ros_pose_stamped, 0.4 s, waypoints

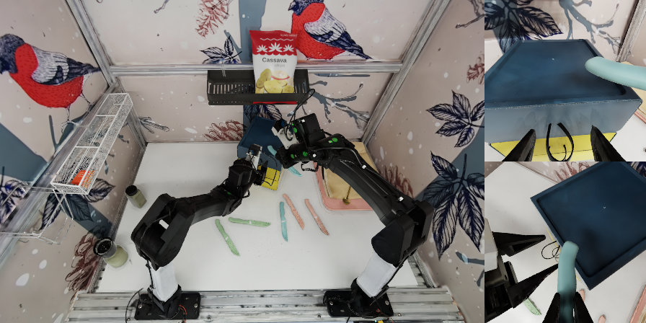R 411 -69 273, 54 39 -74, 55 -83 -4, 16. L 443 -2 204, 86 -46 -24, -47 -88 0, 52. Camera -125 66 884, 64 0 -77, -1 -100 0
right_pose: {position: {x: 0.4114, y: -0.0688, z: 0.2728}, orientation: {x: -0.896, y: -0.263, z: -0.338, w: 0.120}}
right_gripper: {position: 0.0157}
left_pose: {position: {x: 0.4432, y: -0.0020, z: 0.2042}, orientation: {x: 0.764, y: -0.190, z: 0.598, w: 0.150}}
left_gripper: {position: 0.0524}

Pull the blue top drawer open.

right_pose: {position: {x: 0.4094, y: -0.0694, z: 0.2756}, orientation: {x: -0.894, y: -0.264, z: -0.341, w: 0.121}}
right_gripper: {position: 0.0000}
left_pose: {position: {x: 0.4485, y: -0.0012, z: 0.1895}, orientation: {x: 0.776, y: -0.190, z: 0.584, w: 0.145}}
left_gripper: {position: 0.0517}
